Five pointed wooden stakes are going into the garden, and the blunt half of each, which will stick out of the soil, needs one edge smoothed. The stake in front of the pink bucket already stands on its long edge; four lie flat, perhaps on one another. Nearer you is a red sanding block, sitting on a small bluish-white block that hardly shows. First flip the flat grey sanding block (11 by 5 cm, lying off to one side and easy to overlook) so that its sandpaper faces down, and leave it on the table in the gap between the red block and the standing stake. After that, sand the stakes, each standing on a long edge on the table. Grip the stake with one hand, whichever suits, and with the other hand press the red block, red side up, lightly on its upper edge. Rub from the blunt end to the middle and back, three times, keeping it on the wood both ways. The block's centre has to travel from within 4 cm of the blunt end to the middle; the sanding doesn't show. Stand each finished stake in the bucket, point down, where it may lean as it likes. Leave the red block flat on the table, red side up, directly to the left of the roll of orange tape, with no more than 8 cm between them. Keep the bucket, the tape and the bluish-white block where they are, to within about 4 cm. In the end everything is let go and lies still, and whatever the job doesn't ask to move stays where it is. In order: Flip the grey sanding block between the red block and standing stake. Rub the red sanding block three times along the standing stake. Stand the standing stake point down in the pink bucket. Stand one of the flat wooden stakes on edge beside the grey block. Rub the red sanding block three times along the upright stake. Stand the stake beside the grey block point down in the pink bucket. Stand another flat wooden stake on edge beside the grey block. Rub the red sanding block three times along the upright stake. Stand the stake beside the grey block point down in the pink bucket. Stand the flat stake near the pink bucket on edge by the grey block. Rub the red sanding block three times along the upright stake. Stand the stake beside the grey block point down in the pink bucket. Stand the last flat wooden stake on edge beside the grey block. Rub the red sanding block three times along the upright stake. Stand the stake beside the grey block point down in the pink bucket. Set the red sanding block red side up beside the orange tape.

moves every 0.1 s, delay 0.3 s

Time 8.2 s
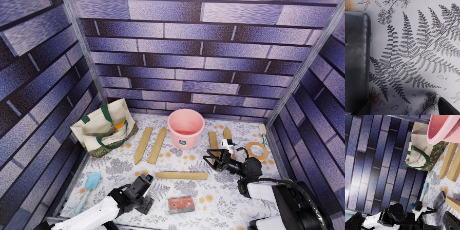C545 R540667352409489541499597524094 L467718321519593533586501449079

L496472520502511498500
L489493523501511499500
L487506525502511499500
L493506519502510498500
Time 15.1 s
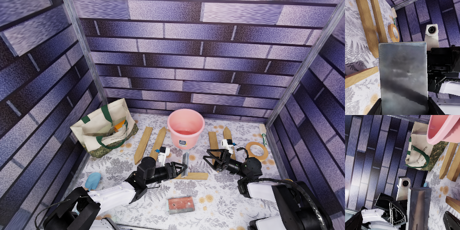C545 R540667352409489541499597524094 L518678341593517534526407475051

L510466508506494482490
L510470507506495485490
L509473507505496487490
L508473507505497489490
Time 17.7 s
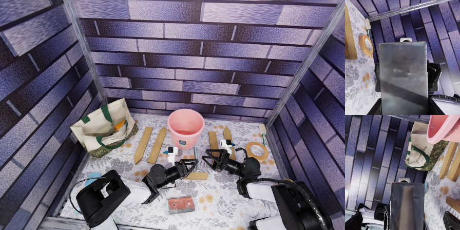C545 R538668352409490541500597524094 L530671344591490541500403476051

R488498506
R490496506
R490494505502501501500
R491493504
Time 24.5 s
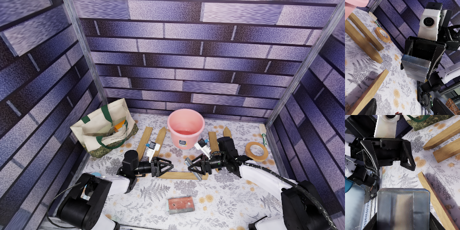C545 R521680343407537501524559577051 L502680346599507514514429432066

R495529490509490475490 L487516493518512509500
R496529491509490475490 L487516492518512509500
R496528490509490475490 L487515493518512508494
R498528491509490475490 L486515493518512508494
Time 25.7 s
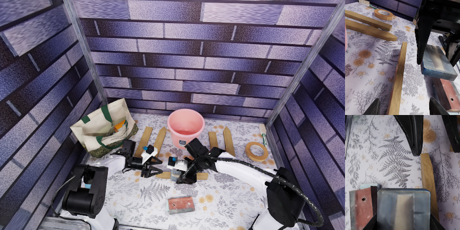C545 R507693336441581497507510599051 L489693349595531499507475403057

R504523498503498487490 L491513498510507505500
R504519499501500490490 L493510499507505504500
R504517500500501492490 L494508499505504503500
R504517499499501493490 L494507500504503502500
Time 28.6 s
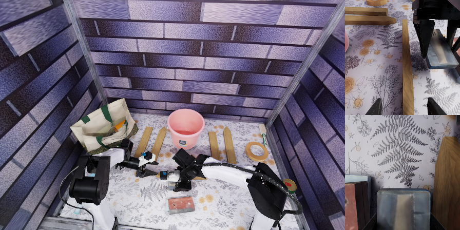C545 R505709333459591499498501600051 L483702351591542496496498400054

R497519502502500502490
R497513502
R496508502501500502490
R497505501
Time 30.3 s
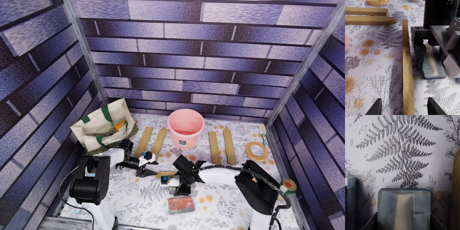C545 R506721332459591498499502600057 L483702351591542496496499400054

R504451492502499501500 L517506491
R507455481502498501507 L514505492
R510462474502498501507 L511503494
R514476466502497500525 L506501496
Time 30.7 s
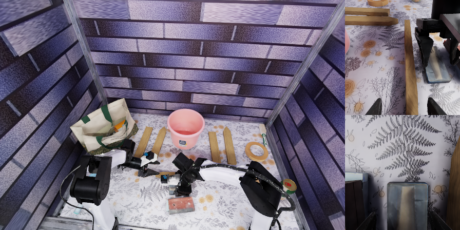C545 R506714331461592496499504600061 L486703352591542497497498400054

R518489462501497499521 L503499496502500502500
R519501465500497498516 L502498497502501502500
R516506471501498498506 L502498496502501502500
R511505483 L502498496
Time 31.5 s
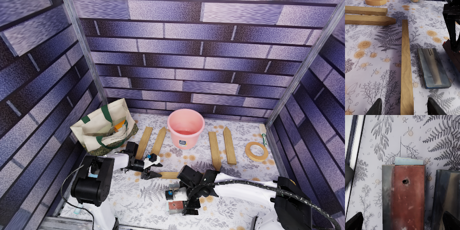C545 R512707312462592494491503600092 L489705350591541496497497400054

R500495502 L502507502502499501500
R500495501 L505514502
R501495501 L507519503501499501500
R500496502 L509525502
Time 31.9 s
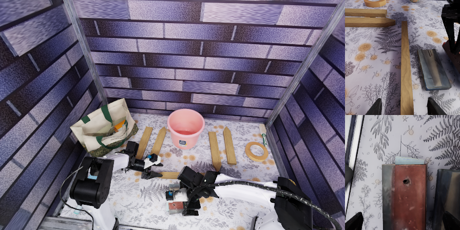C545 R512708312461592495491502600092 L490704350591541497496500400054

R499497502 L509529502
R498504502501500501500 L508528500
R497509502 L506524501498499501500
R497514502 L503518501
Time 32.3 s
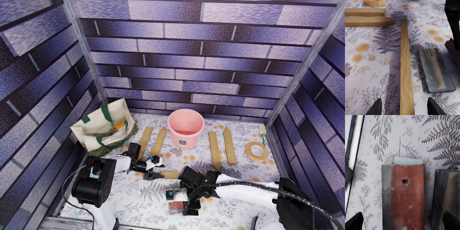C545 R512707312461592496491501600092 L492708349591541497496501400054

R498516502 L501515501
R498517501 L500512499
R499516501 L500511498
R499515500 L500511498497499502500
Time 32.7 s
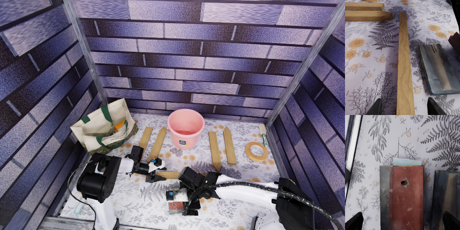C545 R512708313459591497491499600092 L494713349591542496496500400054

R500514500 L499511499497499502500
R501513500 L499510499497499502500
R501512499 L499510499497499502500
R502511499498500498500 L499509499
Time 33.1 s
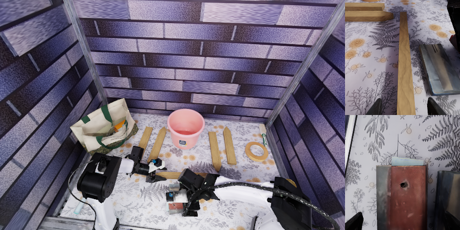C545 R512711313459591497491499600092 L494713349591541497496501400054

R502510499 L500505499
R501508499 L500503499
R501507499
R501506500
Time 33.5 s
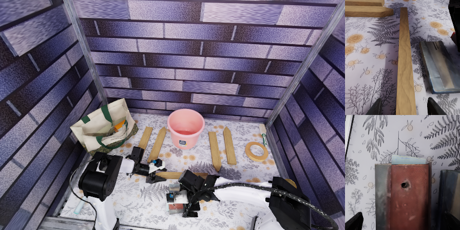C545 R512713312459591497491499600092 L494715349590543496497498400054

R501506500
R501505500
R500502500
hold
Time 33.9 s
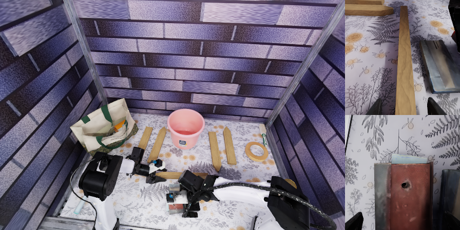C545 R512714312460592497491500600092 L494715349590543496497498400054

hold
hold
hold
hold
R500499499500500500460
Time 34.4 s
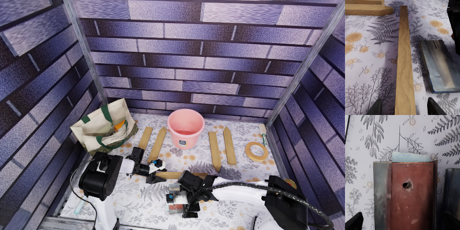C545 R513715312461592496491501600092 L494716349590543496497498400054

R501499499500500499460 L500501501
R503496499500500499468
R504493498499500498481 L500501501
R506485499499501497481 L500500501501500499478
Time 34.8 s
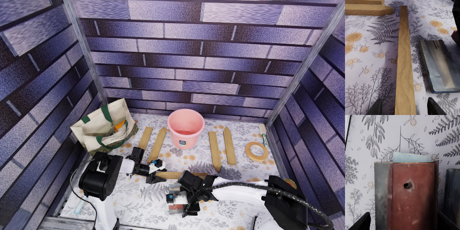C545 R513715312461592495491501600068 L494716349590543496497498400054

R506477499499502497481 L500500501501500499478
R506468503500506498490 L500501501501500499460
R506461507501510500490 L500501500500500500468
R507459513502515500490 L500501499500500500484
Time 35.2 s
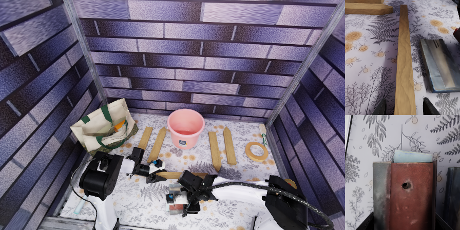C545 R513714311463593494491503600062 L494716349590543496497498400038

R510460518502519500490 L500501500500500500484
R513466524502523500490 L500501500500500500484
R515469527503526500490 L500502500
R516474529503528500490 L500502500
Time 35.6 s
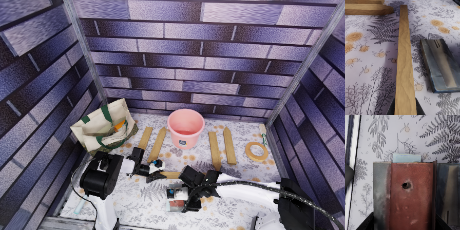C545 R514705313462592496499504600062 L494716349590543497497498400018

R515477531503528501490 L500503500
R516481534504528501490 L500504499
R517484536504528501490 L500504499
R518486536504528501490 L499504499
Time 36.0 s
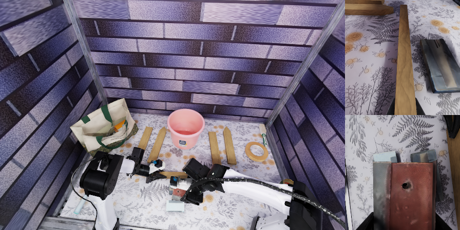C545 R518698320463593505522503597062 L494716349590543497497499400018

R518487537505528502490 L499505499
R518488538505528502490 L499505499
R517489539505528502490 L499505499
R515490538506526502490 L499505499
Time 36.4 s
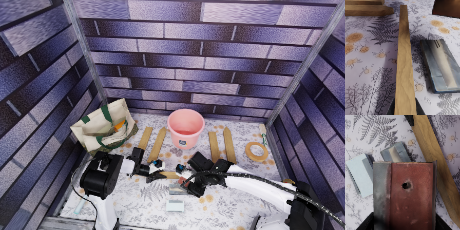C545 R523697329467593515548503588062 L494716349591542497497499400018

R512492538506524502490 L499505499
R509497534506520502490 L499505499
R507501531506517502490 L498505499
R504504524506512502490 L498505499
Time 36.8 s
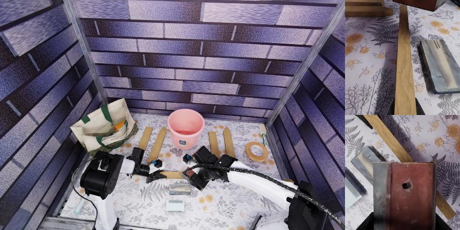C545 R530697337471593523568503573062 L494716349591541496496499400018

R502507518506509501490 L499505499
R503508513505506500490 L499505499
R503508509504504500490 L499505499
R503507508504503500490 L498505499
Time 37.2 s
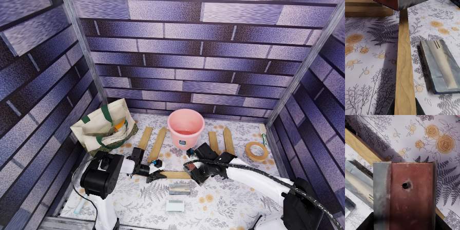C545 R532698344474592528578503563062 L495716349591541496496499400018

R503507507504503499490 L498505499
R503505507503503499490 L498505499
R504505506503503499490 L499505499
R505505505503503499490 L499505498
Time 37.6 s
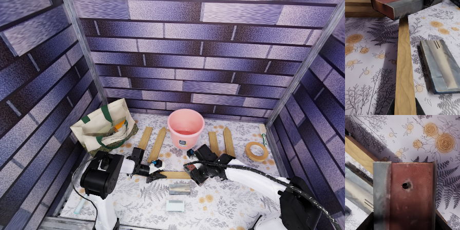C545 R532702345474592529579503561062 L495716349591541496496499400018

R505504505503502499490 L499505499
R504501505503502499490 L498505499
R503499506503502499490 L498505499
R503499506503502499490 L498505499
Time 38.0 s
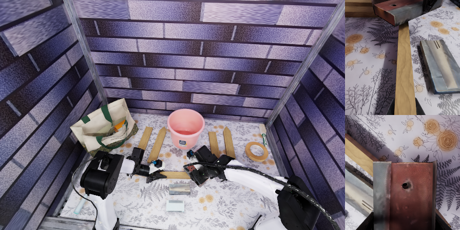C545 R532704344475592529579503561062 L495716349591541496496499400018

R503499506503502499490 L499505499
R503499506503502499490 L499505498
R502499506503502499490 L499505499
R502499504502502499490 L498505499
R502500502 L498505499
L498505499
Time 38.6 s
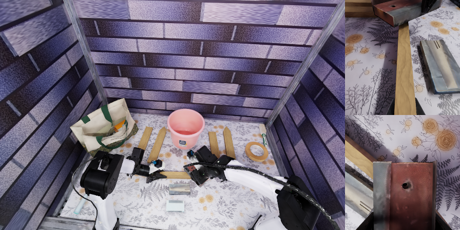C545 R533704345475592530580502560062 L495716349591541496496499400018

L499505499
L499505499
L499505499
L498505499
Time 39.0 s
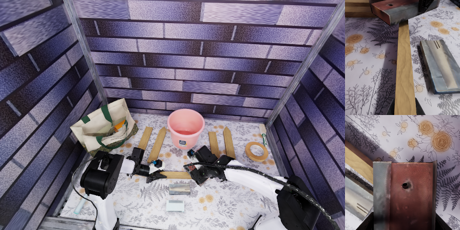C545 R533704346476592531580500559062 L495716349591541496496499400018

R513507500501498499490 L498505499
R526514500501496499490 L498505499
R528514500501495499490 L499505499
R531505500502496500490 L499504498
R537505497500498499490 L499504498
R536505495498499498490 L498504499
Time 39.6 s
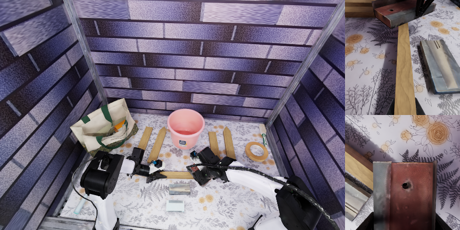C545 R538707346477592532581500558062 L495716349591541496496500400018

R509505493497500499490 L498504499
R479504492497500501490 L498504498
R468504492497500502490 L499504499
R458504493496500503490 L499504499
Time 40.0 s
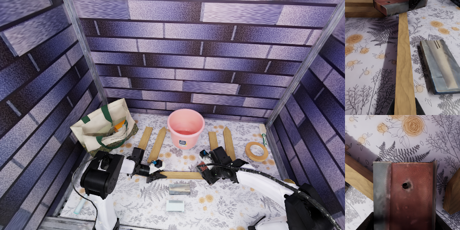C545 R548707348476590535583500556062 L495716349591541496496500400018

R455504493496499503490 L499504499
R449505492496499503490 L498504500
R448505491495499503490 L498504500
R448505492495499502490 L499504499
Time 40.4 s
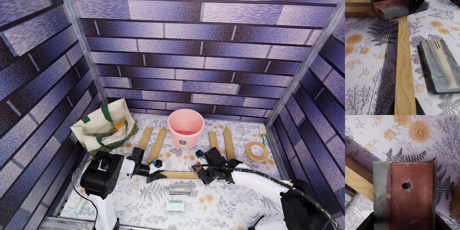C545 R541707348478590537583498555062 L495716349591541496496500400018

R449505491495499502490 L499504499
R450506490495499502490 L499504499
R451506489495499502490 L498504499
R453506489495498501490 L499504499
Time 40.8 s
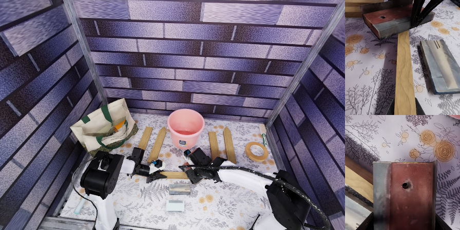C545 R526707349477590537583498556062 L495716349591541496496500400018

R453506489495496501490 L499504499
R482506490495496499490 L499504499
R511506490496496498490 L498504500
R526507490496496497490 L498504500
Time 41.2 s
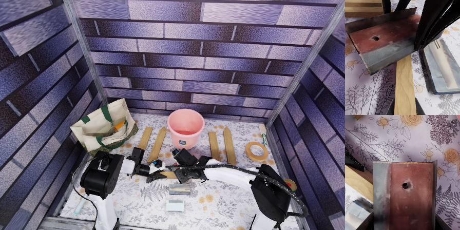C545 R512707349477590537582498557062 L495716349591541496496500400018

R539507489495496496490 L498504499
R547508490495497494490 L499504499
R553508490495497494490 L499504499
R554508490496496494490 L499504499
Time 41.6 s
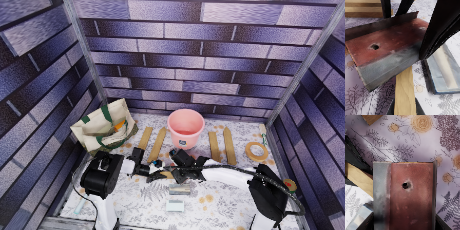C545 R511707349474589536581500559062 L495716349591541497496500400018

R553507490496495494490 L498504499
R552507489496495495490 L498504500
R550507489495495495490 L499504499
R549507488495495496490 L499504499
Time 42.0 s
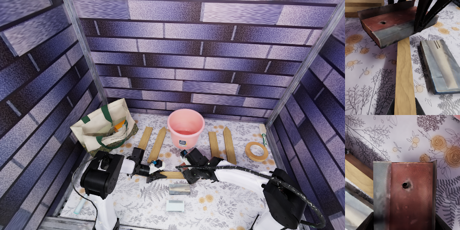C545 R526707348475590535581500558062 L495716349591541497496500400018

R545506489496497497490 L499504499
R543505490496499498490 L498504500
R513504490496499499490 L498504500
R485504491496500501490 L499504499
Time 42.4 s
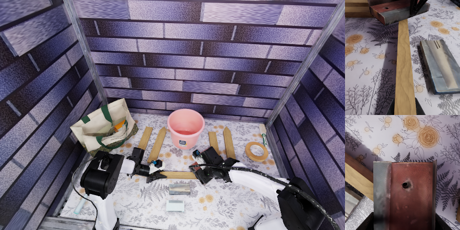C545 R541707348476590535582499558062 L495716349591541497496500400018

R469504491497499502490 L499504499
R460504492496499502490 L499504499
R456504494496499502490 L498504500
R451504493496499502490 L499504500
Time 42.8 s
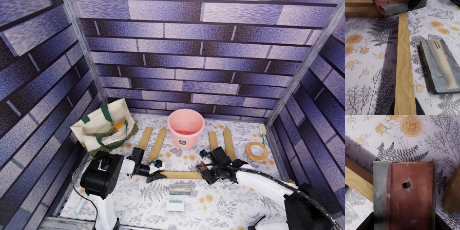C545 R546707348477590536583499555062 L495716349591541497496500400018

R450505492496499502490 L499504499
R451505492496499502490 L499504499
R451505492496499501490 L498504500
R451505491495499501490 L498504500
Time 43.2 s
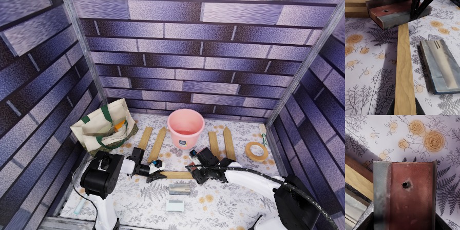C545 R533708348477590536583499556062 L495716349591541497496500400018

R451506490495499501490 L499504499
R454506490495498500490 L499504499
R455505490496497500490 L499504499
R484506490496496499490 L498504500
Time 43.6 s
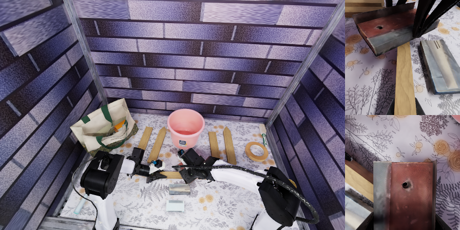C545 R519708349476590536582499557062 L495716349591541497496500400018

R513506490496496497490 L498504500
R527507490496496496490 L498504499
R540507489495496495490 L499504499
R548507490495497493490 L499504499
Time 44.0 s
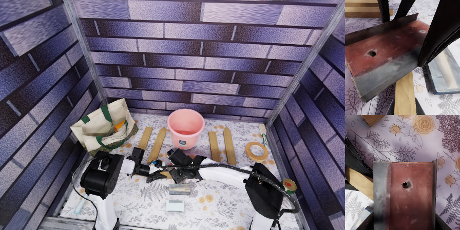C545 R508707349475590536581499558062 L495716349591541497496500400018

R554507490496497494490 L499504499
R555507490496496494490 L499504499
R553507490496495495490 L499504499
R551507490496495495490 L498504500
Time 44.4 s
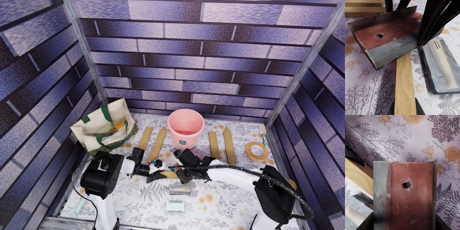C545 R518707349474590535581500559062 L495716349591541497496500400018

R549506489496495495490 L498504500
R548506488496494495490 L498504500
R545505489496497496490 L499504499
R544505490496499497490 L499504499
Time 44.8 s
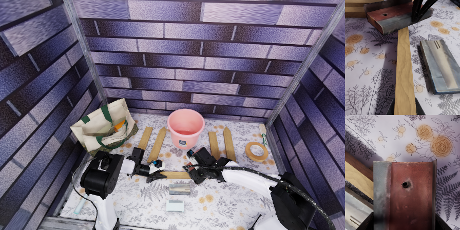C545 R534708348476590535581499558062 L495716349591541497496500400018

R514504491496500499490 L499504499
R486504491496499501490 L498504500
R470503491497499502490 L498504500
R460504492496499502490 L499504499
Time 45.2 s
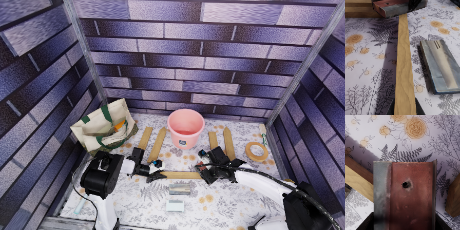C545 R547708348477590536583500555062 L495716349591541497496500400018

R456504493496499502490 L499504499
R451504494496499502490 L499504499
R451505493496499501490 L498504500
R451505492496499501490 L499504500
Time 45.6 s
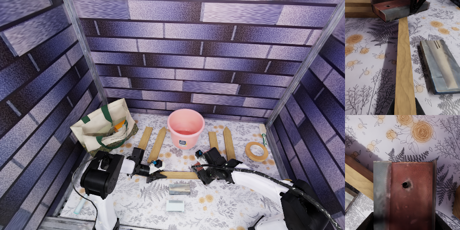C545 R540708348477590536583499555062 L495716349591541497496500400018

R451505492496499501490 L498504499
R452505491496499501490 L499504499
R453506490495499501490 L498504500
R455505490496498500490 L499504499
